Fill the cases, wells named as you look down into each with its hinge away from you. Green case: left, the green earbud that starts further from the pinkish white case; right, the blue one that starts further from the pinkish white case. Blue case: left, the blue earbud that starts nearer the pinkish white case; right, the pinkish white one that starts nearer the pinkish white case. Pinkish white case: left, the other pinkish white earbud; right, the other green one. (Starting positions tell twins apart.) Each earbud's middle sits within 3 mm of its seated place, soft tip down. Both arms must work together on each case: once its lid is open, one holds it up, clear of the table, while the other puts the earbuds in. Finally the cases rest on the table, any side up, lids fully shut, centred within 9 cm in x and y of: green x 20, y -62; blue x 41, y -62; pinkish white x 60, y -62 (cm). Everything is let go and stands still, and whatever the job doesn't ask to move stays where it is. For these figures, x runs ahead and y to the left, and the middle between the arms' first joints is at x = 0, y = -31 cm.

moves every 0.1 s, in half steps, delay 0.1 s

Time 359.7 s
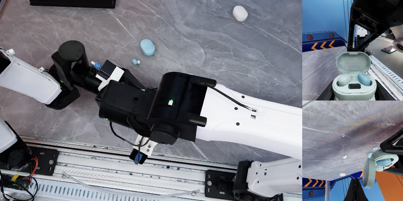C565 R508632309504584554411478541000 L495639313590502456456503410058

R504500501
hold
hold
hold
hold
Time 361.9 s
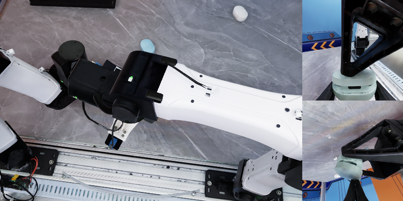C565 R495631315504585553412479542000 L495639313590502456456502410058

R492528503
R492526503
R492524503
R492522501 L500494500505500495490
R494522501 L500494500505500495490
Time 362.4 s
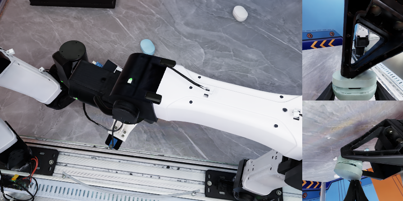C565 R495632316504585553412478541000 L495640313590503457457500410058

R494520499 L500494500505500495490
R496518499 L500494498505500495490
R498518496496500497500 L500494498503502496490
R497516494494500497500 L500494498505502495490
R497516494494500497500 L500494498505502495490
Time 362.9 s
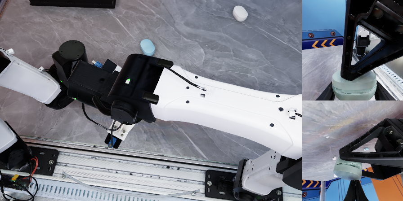C565 R495632317505584555412478541000 L495640314591503458458500409058

R497516494494500497500 L500494498
R497516494494500497500 L500494498
R499512494
R499512494
R499512494
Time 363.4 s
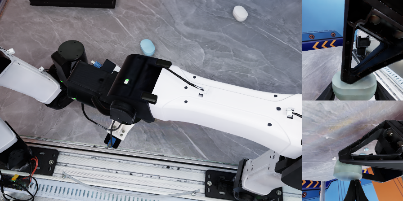C565 R494633317505584554412478541000 L495639314591503458458502409058

R499512494
R499512494
R499512494
R499512494
R499512494
R499512494
R499512494
R501500492
R503488492
R508460485
R513434478
R516440480 L502506502495498505490
R539432489500506498500 L515526506489490511490
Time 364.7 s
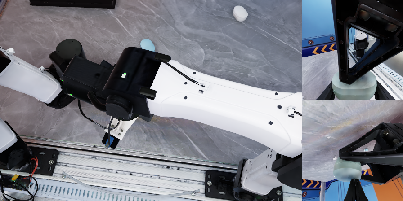C565 R494628316505586551411480542000 L495636313589500455455511412058

R558428495502508498500 L527544509484486516490
R558428499504510499500 L530548510484486518490
R570424513504514503500 L549562518485478522490
R582424526507516505500 L564572524485472524490
R591424535507518505500 L578582524483468528490
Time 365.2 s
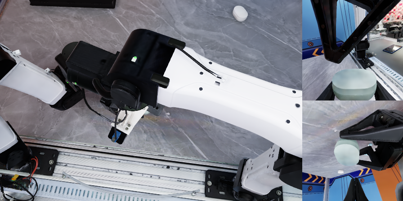C565 R502621317510586549414483548000 L502638311590500456456512411058

R586430543506518503500 L582590530484464530490
R579438548506518503500 L585590532484460532490
R571446553506520501500 L585590534486460532490
R554460558506520501500 L585590534486458534490
R534474564506520501500 L583590536486458536490
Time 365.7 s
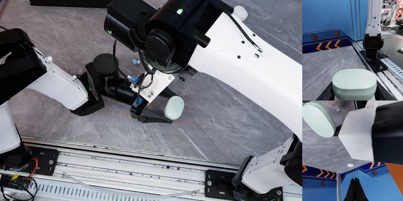C565 R516614329517586548423481561000 L519645311594506468467507406058

R521490570504522499500 L581592536487458538490
R501504570504520499500 L581592536487458538490
R483508569506520503500 L581596536487458540490
R470510564509518505500 L577600535485458540490
R470506552511516507500 L579594534487458540490
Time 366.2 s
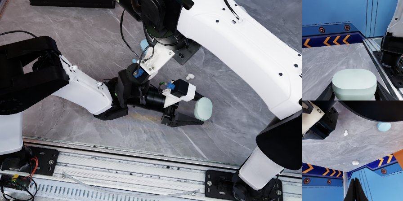C565 R517619343526587542432486572000 L537651313597515483483503402058

R471508540511514507500 L581576532488458536490
R472508532511514505500 L585558532492460531490
R476500521509510505500 L584548530494460531490
R487480512511508505500 L573580533491458539490
R494466503513504506500 L563608534488458546490
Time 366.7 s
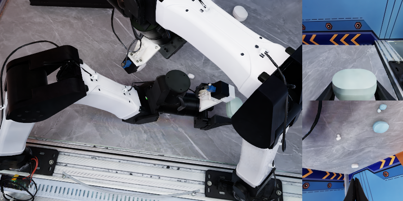C565 R513626349529587540436486576000 L558648313598519499498502400058

R496462501513504506500 L561612533488458548490
R498466500511502505500 L555604533488460548490
R500466498511502505500 L534594530491466541490
R502468498510502503500 L508592529493472537490
R506474497508502501500 L491598527492476535490
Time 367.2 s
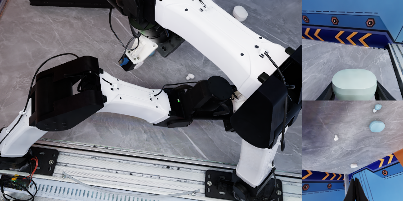C565 R511624350527586543437483576000 L572650315595529512512500401058

R508478497 L485600526494480531490
R508482497 L485596522493484527490
R506490497 L484602518495488525490
L484606516495488523490
L486602516495488521490
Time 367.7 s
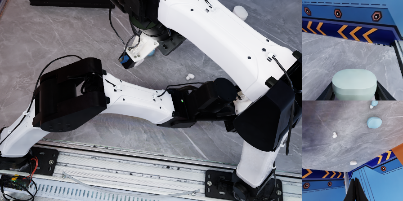C565 R512621349527585545438480575000 L572655316593535515516499401058

R500504500 L486598516496488519490
R500504500 L486588514496490517490
R500504500 L488582514498490514490
R500504500 L486582514498490514490
R500504500 L486586514498490514490
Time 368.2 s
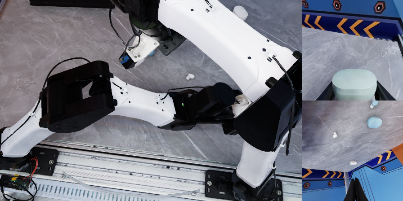C565 R512621349527585545438480575000 L572660316592537515516499401058

R500504500 L486584514496490515490
R500504500 L484584514496490517490
R500504500 L484582514496490517490
R498504500 L484576514496490517490
R500504500 L484574514498490514490
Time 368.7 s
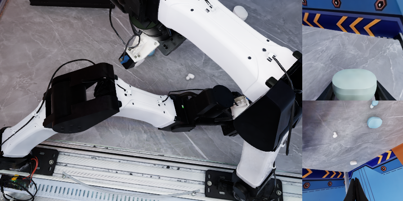C565 R512621349527585545438480575000 L572663316592537515516499401058

R500504500 L484570514498490514490
R500504500 L484568514498490514490
L482570514496490517490
L481572512496490517490
L481566512496490517490
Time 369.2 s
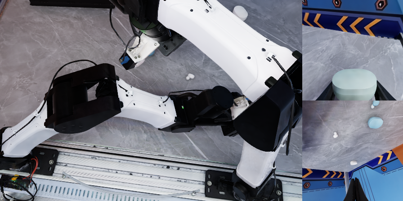C565 R512622349528585545437480576000 L572666317591537516517499402058

L485550510498492514490
L487528506499496510490
L492512503
L494506501
hold
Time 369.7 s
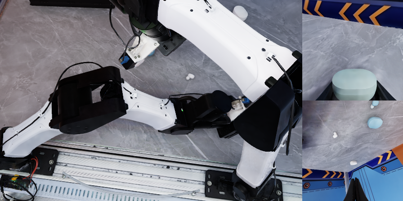C565 R512622349527585545437480576000 L571672318589543518521499402058

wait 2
L502494500
L502494500
L502494498
L502494498
L502494500
L502494500
L502494500
L502494500500500498522
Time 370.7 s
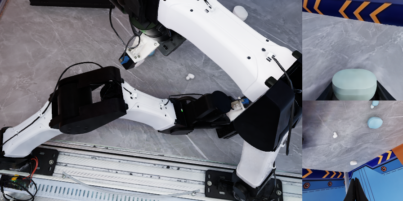C565 R512622349527585545437480576000 L570673318588544518521500402058

L502494500500500498522
L502494500500500498516
L502494500
L502494500
L502494500
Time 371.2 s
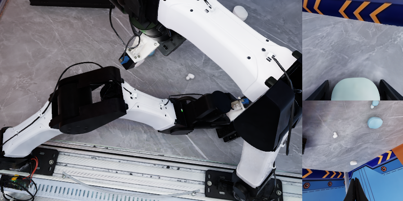C565 R512622349527585545437480576000 L570673318588543518521500402079

R513492494500500500540 L492484499
R529482488500500500540 L481474496
R549468476500500500540 L469452494
R566456467500500500540 L461426493
R572456463500498500540 L463412495
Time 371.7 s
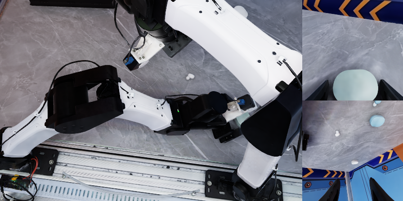C565 R518618347527585545438479576067 L566671317587545518521500402079

R573464454498498496521 L454416506500498498500
R570472449496496497506 L443434513498498502500
R566478449495496495500 L436460518497498508500
R544488466495496495500 L452480518497498508500
R522496481495498495500 L474492515497498506500
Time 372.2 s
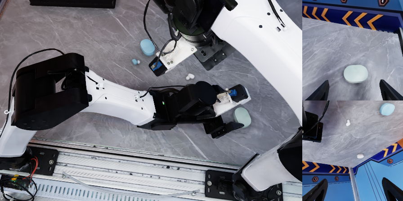C565 R531611338526585547439477576088 L557658318588543519522499402079

R505504495495498495500 L487500506
R502508500495498495500 L490504501
R502508500496498497500 L492502501
R502508500496498497500 L492500501
R502508500496498497500 L492498503
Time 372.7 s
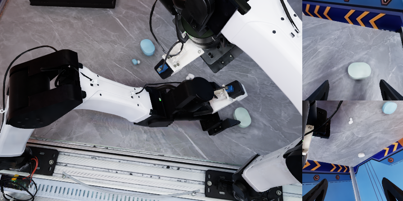C565 R532611337526585546438478575088 L556658318587545519522499402079

R502506500 L494494503
R500504502 L499490504
R500504502 L500492502
L502496500
hold
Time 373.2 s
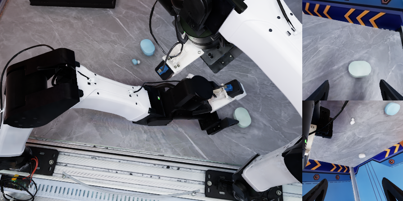C565 R532612337527585545437480575088 L555658318587546519522499402079

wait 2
L497502521
L493502539
L488504568500500502500
L486506582
L489508586
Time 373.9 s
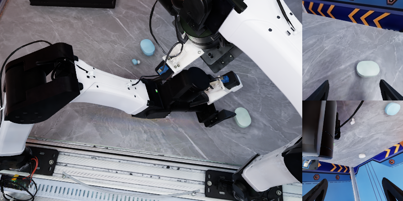C565 R532612337527585545437480575088 L552658328586546520524498403079

L499504555
L502508548502506504500
L496520551501506508500
L492528567499506510500
L491534560499502510500
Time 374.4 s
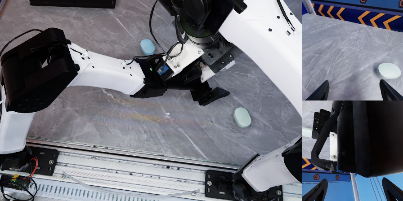C565 R532612337527585545437480575088 L550654342587545521524498403079

L477544555496500515500
L465552545493502521500
L456550552491502525500
L469540542494502519500
L459532542495498521500
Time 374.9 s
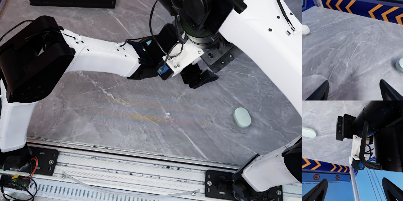C565 R532612337527585545437480575088 L542657355582553523528498404079

L450532535493498523500
L438528536491498527500
L452514532495498521500
L450500535494498519500
L448490533495498521500
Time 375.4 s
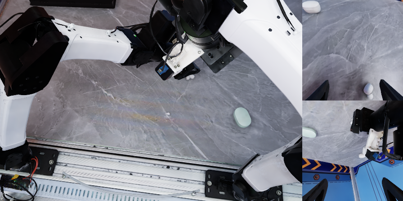C565 R532612337527585545437480575088 L531664362572566523533497406079

L436490538495496523500
L448490533496498519500
L443498529495498521500
L439502528493498525500
L428504533491496527500
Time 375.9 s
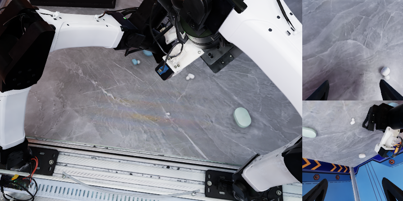C565 R532612337527585545437480575088 L519663369562575522537497407079

L443500527495496523500
L441502524495496523500
L444502517495496523500
L446500519495496523500
L448498523497496521500
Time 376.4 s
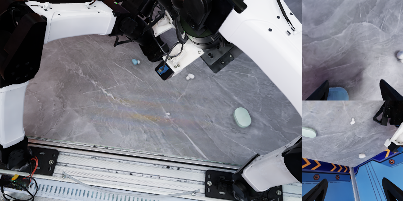C565 R532612337527585545437480575088 L507664375551584520541497409079

L456498520496496519500
L467502510498498516500
L472504506498498514500
L474506503498500512500
L477504507498498512500
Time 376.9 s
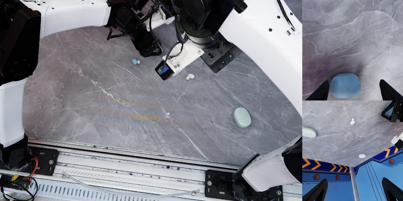C565 R532611337527585545437480575088 L501664377544588520544498410079

L477500509499498510500
L479500511499498510500
L479502509499498510500
L483500508499500510500
L489500505501500508500
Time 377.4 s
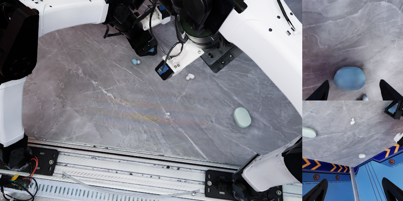C565 R532611337527585545437480575088 L498664377540590519545499411079

L495500505
L496502502
L496502502
L496500502
L499500504
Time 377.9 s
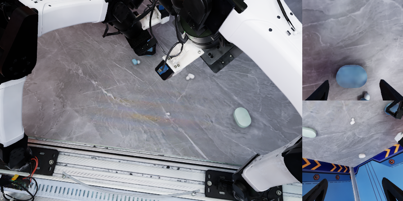C565 R532611337527585545437480575088 L497664378539590519545500411079

hold
L500504502
L500510498
L499510496
L500510498
L500510498
L500520500
L502530502498502500500
L502540504
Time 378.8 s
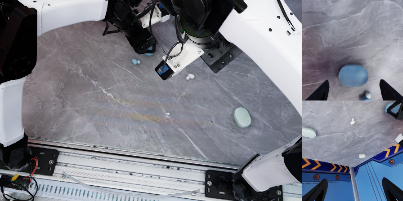C565 R532611337527585545437480575088 L497663378538590520545501411079

L504544503
L502542502
L502538500
L502538500
L500532500
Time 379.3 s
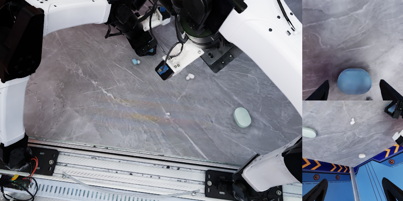C565 R532611337527585545437480575088 L498667380538590520544501410079

L500534498
L500536498
L499532496
L499530496
L497524494
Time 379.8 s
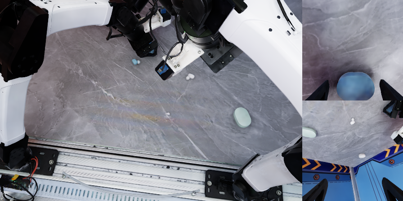C565 R532611337527585545437480575088 L498670380538590520544501410079

L497522494
L497522494
L497522494
L497520494
L500512498
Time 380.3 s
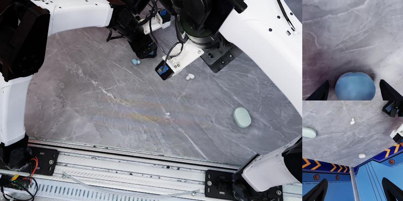C565 R532611337527585545437480575088 L498672379538590520544501410079

L502504498
L502500500
hold
hold
hold
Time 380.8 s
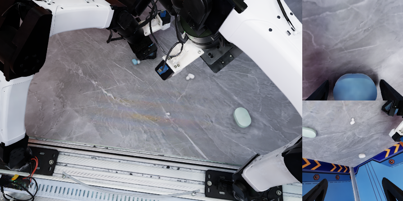C565 R532611337527585545437480575088 L498673380538590520544501410079

hold
L498498498
L498494498
L498492500
L498490500
L498490500
L498490500
L498490500
L498490500
L498490500
L500490502
L501488504502502500473
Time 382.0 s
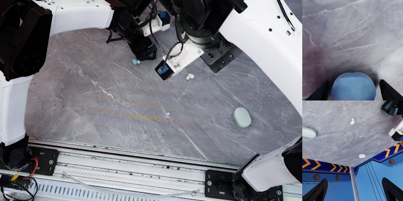C565 R532611337527585545437480575088 L497673379538591518544500410079

L502488504502502498473
L503488506502502498486
L505488505504500498494
L507488505504500498494
L504490503504500498494
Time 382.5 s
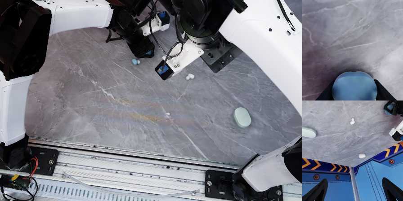C565 R532611337527585545437480575088 L497673379537591518544499410059

L504476503504500498504
L502462502
L517448488
L529436472
L549448455
L565468439
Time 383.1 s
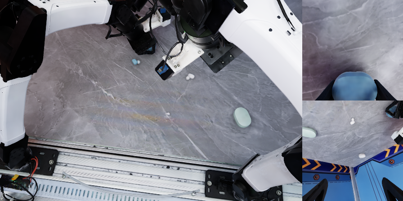C565 R532611337527585545437480575088 L500666378539590519544500410059

L568488433498496502500
L544498452498494502500
L532506468498490502500
L527516476501490504500
L527520478501490504500
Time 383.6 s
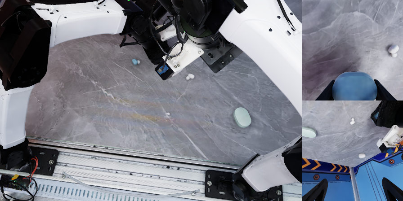C565 R532611337527585545437480575088 L511664367540590518542499409059

L529522478502492504500
L526532483
L515540494500494502500
L506546501501494504500
L504552499501496504500
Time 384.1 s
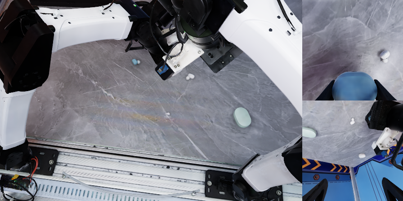C565 R532611337527585545437480575088 L515663364541589519543499410059

L499558496499496506500
L496556497499496508500
L493560495497496508500
L493560495497496508500
L491556495497496508500
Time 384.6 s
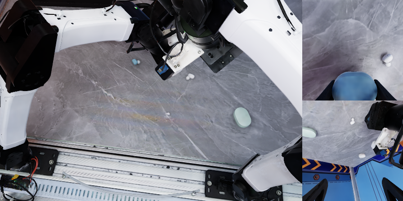C565 R532611337527585545437480575088 L516665365542589520544500410059

L491554493497496508500
L491550493497496508500
L491548493497496508500
L493546493497496508500
L491548493497496508500
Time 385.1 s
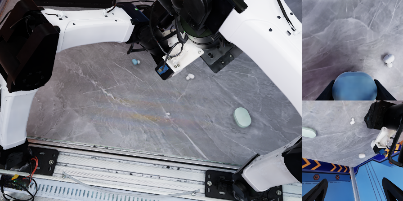C565 R532611337527585545437480575088 L516667365542589520544500410059

L491542493497496508500
L495528493497498506500
L501508496
L504494499
L504492499
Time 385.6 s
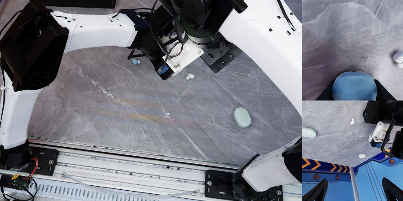C565 R532611337527585545437480575088 L515673364537591519545500411059

L502492502
L502494502
L502494502
L502494502
L502494502
L502494502
L502494502
L502494502
L502494502
L500496500
L500498500
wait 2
L498498500500500500518
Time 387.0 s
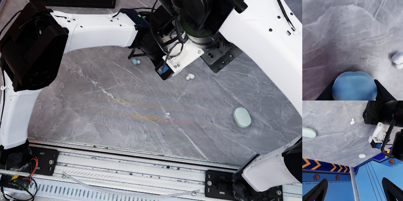C565 R532611337527585545437480575088 L515672364538591519546500411059

L500498500500500500518
L500498500500500500511
hold
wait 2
L496488499
L496474497
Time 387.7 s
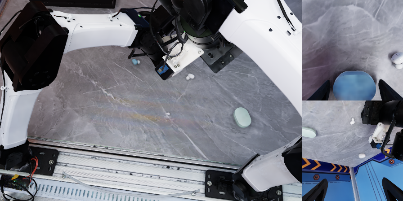C565 R532611337527585545437480575088 L515672364538591519546500411076

L488448498
L480422501500500502500
L455416508496498513500
L435420512493498521500
L437450510493496521500
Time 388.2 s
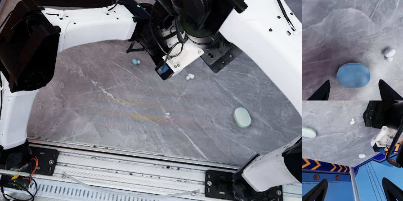C565 R532611337527585545437480575088 L513662364534592517545500411076

L412484507488496530460
L401504500482496535460
L413504501486498530479
L418514502486498530500
L425526497483500528500
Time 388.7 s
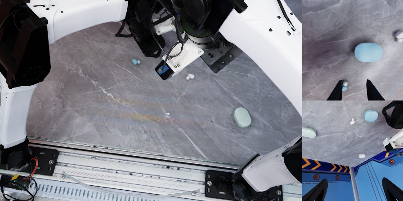C565 R532611337527585545437480575088 L500659367520597512548501412036

L431532497483500528500
L439536498485500524500
L445540497487500522500
L453538496486500520500
L459536497488500518500
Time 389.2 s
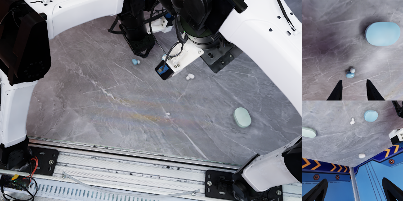C565 R532611337527585545437480575088 L492661367510599506548501412036

L461536497488500516500
L464532499490500515500
L466530498492498513500
L467530498492498513500
L471528498491500511500
